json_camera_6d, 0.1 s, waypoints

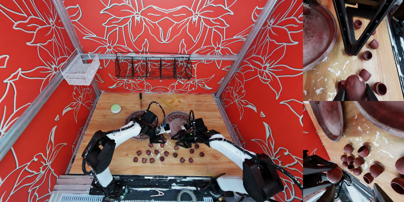R 150 255 783, -79 33 52, 56 74 37, 51. L 75 250 782, 72 57 40, -2 58 -81, 29. Camera 861, 1 -66 -75
{"right": {"position": [0.150, 0.255, 0.783], "rotation": [0.262, -0.582, 0.770, 0.559, 0.742, 0.370], "gripper": 0.051}, "left": {"position": [0.075, 0.250, 0.782], "rotation": [0.695, -0.577, -0.429, -0.016, 0.585, -0.811], "gripper": 0.029}}

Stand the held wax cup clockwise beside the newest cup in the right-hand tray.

{"right": {"position": [0.136, 0.244, 0.773], "rotation": [0.223, -0.602, 0.767, 0.460, 0.758, 0.462], "gripper": 0.052}, "left": {"position": [0.084, 0.255, 0.788], "rotation": [0.654, -0.568, -0.499, -0.123, 0.571, -0.812], "gripper": 0.023}}
